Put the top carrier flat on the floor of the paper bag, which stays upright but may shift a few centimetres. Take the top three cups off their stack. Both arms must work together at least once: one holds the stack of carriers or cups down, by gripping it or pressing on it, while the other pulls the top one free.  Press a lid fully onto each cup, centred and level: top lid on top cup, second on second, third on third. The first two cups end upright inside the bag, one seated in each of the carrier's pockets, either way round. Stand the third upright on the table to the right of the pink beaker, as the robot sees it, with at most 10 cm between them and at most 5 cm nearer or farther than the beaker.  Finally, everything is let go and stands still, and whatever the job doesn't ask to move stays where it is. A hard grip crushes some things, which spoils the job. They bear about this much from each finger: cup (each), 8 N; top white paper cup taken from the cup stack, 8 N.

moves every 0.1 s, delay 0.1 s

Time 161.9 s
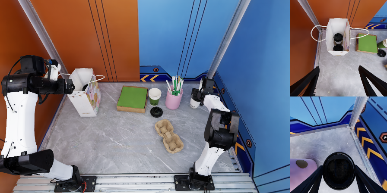C549 R592686412517569571597500477079 L401629372498576565600499504094

R500509499
R500509499
R499509499
R499508499
R500506499
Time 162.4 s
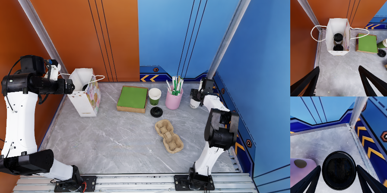C549 R592687412516569570597500477085 L401629372498576565600499504094

R500503498
R500503498
R499498499
R499494499
R500483499
R500472499
R499464496
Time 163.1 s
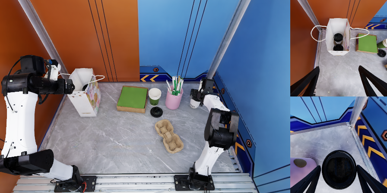C549 R592687411516571568597500477085 L401629372498576565600499504094

R498458493
R494462473
R490460456503500499500
R487459444505500499505
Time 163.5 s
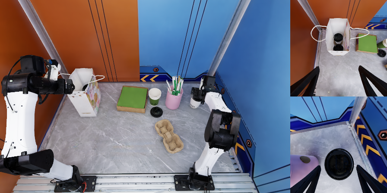C549 R591682408516573566597500477085 L401629372498576565600499504094

R486464441504500499505
R487471445503500499506
R488478447
R491484458
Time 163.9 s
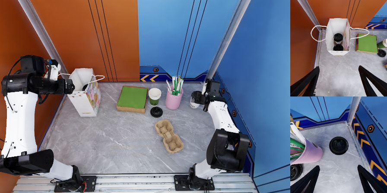C549 R587672390516571569597500477092 L401629372498576565600499504094

R494487469
R496490483
R498494490
R499494494
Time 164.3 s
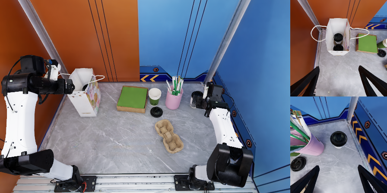C549 R585670381516571568597500477092 L401629372498576565600499504094

R500493495
R500491496
R500491496503500499500
R499492497
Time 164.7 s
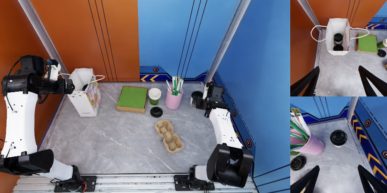C549 R585670381516572568597500477092 L401629372498576565600499504094

R500494498
R500497500
hold
hold
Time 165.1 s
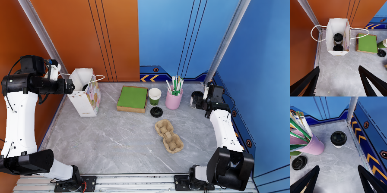C549 R585668380516570569597500477092 L401629372498576565600499504094

hold
hold
hold
hold
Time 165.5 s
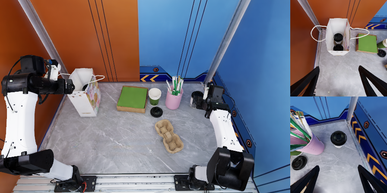C549 R585668380516570569597500477092 L401629372498576565600499504094

hold
hold
hold
hold
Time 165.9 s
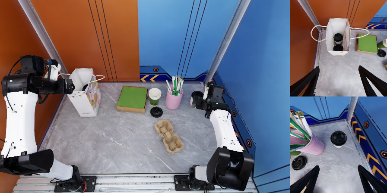C549 R585668380516570569597500477092 L401629372498576565600499504094

hold
hold
hold
hold
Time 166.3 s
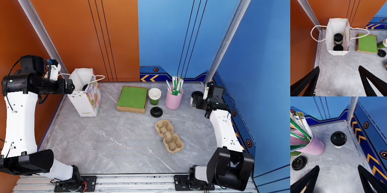C549 R585668380516570569597500477092 L401629372498576565600499504094

done
